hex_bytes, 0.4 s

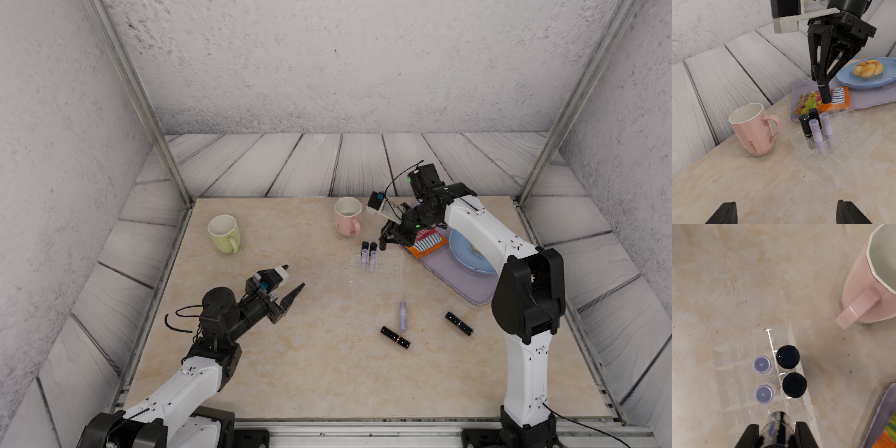R 125 719 586, -56 80 21, 36 0 93, 19. L -102 682 432, 67 8 73, 69 28 -67, 50. Camera 887, 0 75 66, 100 0 0

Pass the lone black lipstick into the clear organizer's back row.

7A485D8207B57F881AFFF7F08048048017F37F774F
